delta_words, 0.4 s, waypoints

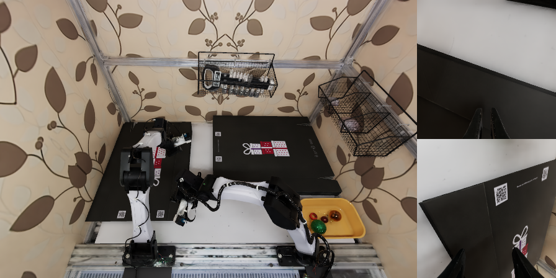R -129 813 322, -59 80 5, -79 -59 15, 52. L -149 832 614, 45 84 30, 32 16 -93, 9. Camera 885, 1 77 64, 100 -1 0

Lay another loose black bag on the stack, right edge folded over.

R right 102 up 25 away 14 cw 33 tipright 3 open 5 L right 3 up 58 tipaway 0 close 1
